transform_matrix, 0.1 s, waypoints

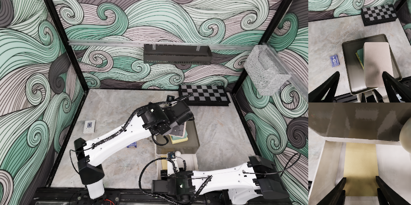R 105 -30 99, 63 8 -77, 14 -99 1, 56. L 243 -7 295, 58 -16 -80, -21 -98 4, 91. Camera -144 60 877, 66 -1 -75, 2 -100 2
right matrix: 0.761 0.137 0.634 0.105 0.110 -0.990 0.082 -0.030 0.639 0.007 -0.769 0.099; gripper: 0.056
left matrix: 0.786 -0.213 0.581 0.243 -0.148 -0.976 -0.159 -0.007 0.601 0.039 -0.799 0.295; gripper: 0.091

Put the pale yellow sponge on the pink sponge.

right matrix: 0.762 0.141 0.632 0.103 0.111 -0.990 0.087 -0.037 0.638 0.004 -0.770 0.108; gripper: 0.051
left matrix: 0.792 -0.205 0.575 0.254 -0.148 -0.978 -0.146 0.023 0.592 0.030 -0.805 0.297; gripper: 0.092
